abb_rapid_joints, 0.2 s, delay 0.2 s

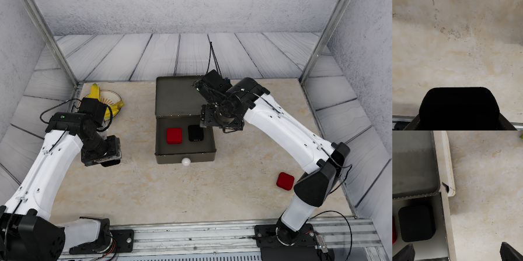R joints 44 98 106 -78 17 45, 303 -85 252, 44 2 -90, -8 -99 -6, 83. L joints -8 71 69 -78 2 -19, 221 271 177, 17 -6 -98, 18 -98 9, 60. Camera -155 15 867, 57 -3 -82, -4 -100 2
T_ROB_R: MoveAbsJ [43.6,97.6,106.1,-77.9,16.9,45.3], vmax, fine, tool0;
T_ROB_R: g_MoveTo 83.2;
T_ROB_L: MoveAbsJ [-8.0,71.4,69.2,-78.1,1.8,-19.0], vmax, fine, tool0;
T_ROB_L: g_MoveTo 60.2;

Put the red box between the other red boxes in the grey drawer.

T_ROB_R: MoveAbsJ [36.8,86.1,90.0,-76.0,13.6,45.3], vmax, fine, tool0;
T_ROB_R: g_MoveTo 83.3;
T_ROB_L: MoveAbsJ [-20.9,77.5,84.3,-84.3,0.9,-30.6], vmax, fine, tool0;
T_ROB_L: g_MoveTo 46.8;
